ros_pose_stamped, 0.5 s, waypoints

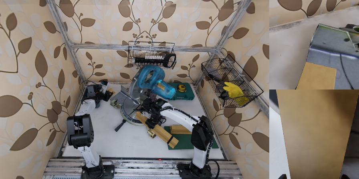R 266 -55 106, -1 -1 -100, 74 -68 0, 64. L 501 269 169, 68 -53 -51, -53 -83 17, 26. Camera -92 96 909, 65 -2 -76, -1 -100 2
right_pose: {position: {x: 0.2660, y: -0.0547, z: 0.1061}, orientation: {x: 0.915, y: 0.402, z: -0.005, w: 0.004}}
right_gripper: {position: 0.0639}
left_pose: {position: {x: 0.5007, y: 0.2686, z: 0.1695}, orientation: {x: 0.846, y: -0.200, z: 0.449, w: 0.208}}
left_gripper: {position: 0.0262}

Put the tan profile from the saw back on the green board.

right_pose: {position: {x: 0.2666, y: -0.0542, z: 0.1061}, orientation: {x: 0.915, y: 0.402, z: -0.004, w: 0.003}}
right_gripper: {position: 0.0635}
left_pose: {position: {x: 0.5269, y: 0.4139, z: 0.1424}, orientation: {x: 0.942, y: -0.038, z: 0.329, w: 0.061}}
left_gripper: {position: 0.0057}
